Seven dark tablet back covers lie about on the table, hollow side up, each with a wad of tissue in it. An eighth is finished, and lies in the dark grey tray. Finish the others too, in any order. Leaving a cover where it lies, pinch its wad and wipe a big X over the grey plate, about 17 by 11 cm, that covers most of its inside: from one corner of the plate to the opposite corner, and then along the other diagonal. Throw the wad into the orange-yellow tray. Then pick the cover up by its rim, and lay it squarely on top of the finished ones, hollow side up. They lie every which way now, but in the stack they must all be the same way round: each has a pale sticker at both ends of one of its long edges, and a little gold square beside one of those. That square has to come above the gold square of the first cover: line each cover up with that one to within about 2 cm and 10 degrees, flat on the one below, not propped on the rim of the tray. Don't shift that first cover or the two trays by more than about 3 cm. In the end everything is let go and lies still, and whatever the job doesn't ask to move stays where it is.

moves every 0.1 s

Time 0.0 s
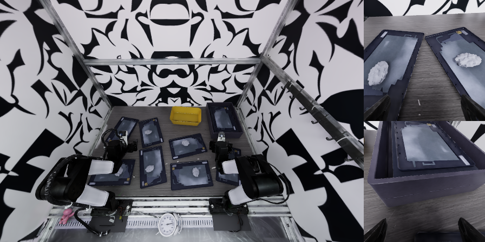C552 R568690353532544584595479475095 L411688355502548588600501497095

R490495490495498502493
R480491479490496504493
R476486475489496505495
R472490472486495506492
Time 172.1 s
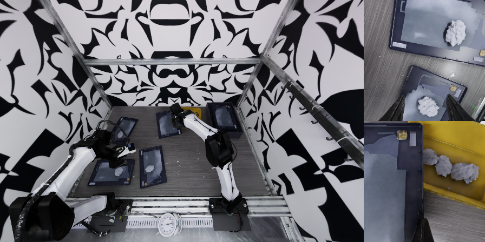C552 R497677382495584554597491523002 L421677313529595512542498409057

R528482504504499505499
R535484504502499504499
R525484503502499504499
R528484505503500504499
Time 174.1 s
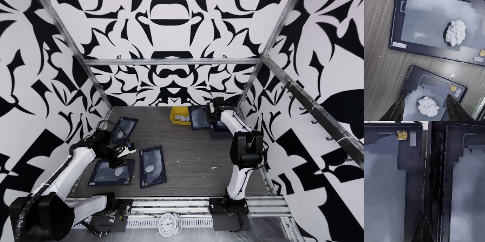C552 R555673390502584555599492509002 L421677313529595512542498409057

R527486502503498503499
R531485504503498504499
R523485504503498504499
R525485505502499503499
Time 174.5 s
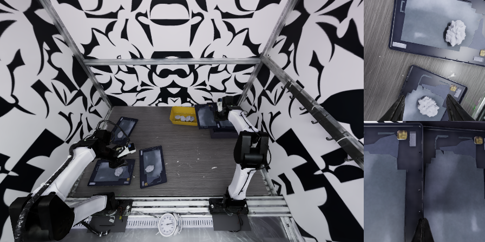C552 R567671391503583556600493506002 L421677313529595512542498409057

R525489505501498503499
R531493505500498504499
R523500503499498504499
R526507502497498504499
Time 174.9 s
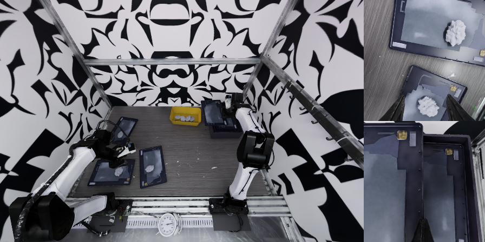C552 R578666394505581559600492503002 L421677313529595512542498409057

R526510502496498504499
R528508504497498504499
R522506503498498504499
R519505501498498504499
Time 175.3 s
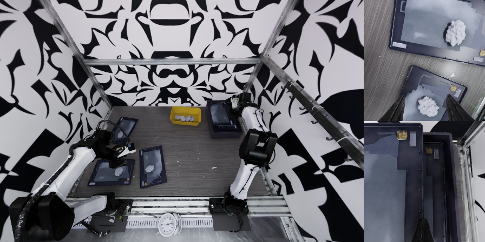C552 R589666395507581558600491501002 L421677313529595512542498409057

R513505502498497505499
R510505503498497505499
R509507502498497505499
R507508500498497505499
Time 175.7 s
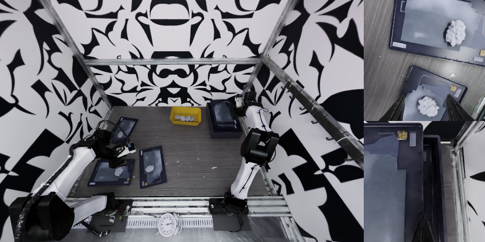C552 R596666396507581558600491500002 L421677313529595512542498409057

R504508500498497505499
R502507501498497505499
R501506502498497505499
R501506502499497505499
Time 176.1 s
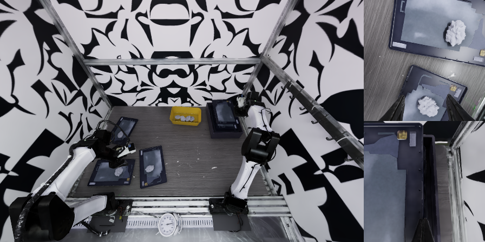C552 R599665396507581558600491500002 L421677313529595512542498409057

R501507501498498505499
R499508500498498505499
R497508500498497505499
R494508499498497505499
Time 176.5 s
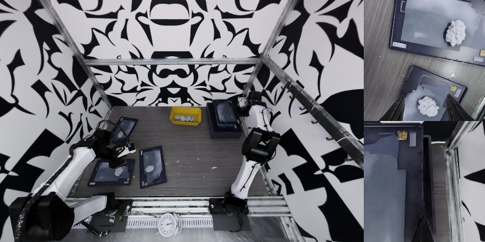C552 R601665396507582557600491500002 L421677313529595512542498409057

R493508500499497505499
R493507500499497505499
R493507500499497505499
R495507500499498505499
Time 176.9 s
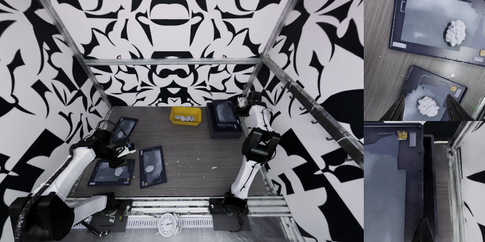C552 R600666396504582557600494501002 L421677313529595512542498409057

R497506500499499503499
R498503500
hold
R499498500
